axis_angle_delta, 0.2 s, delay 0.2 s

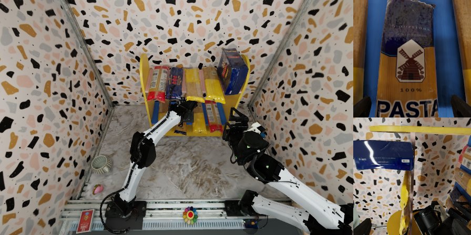R 277 -181 403, 100 1 0, 0 -2 -100, 94. L 473 15 173, 60 1 -80, -1 -100 -2, 94. Camera -126 59 880, 65 -2 -76, -1 -100 1

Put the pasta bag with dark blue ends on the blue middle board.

right position: 0.0 0.0 0.0; rotation: -0.73 0.69 -0.01 0.2; gripper: 9.5
left position: -1.6 -0.1 -1.6; rotation: -0.29 -0.04 -0.96 1.0; gripper: 9.5
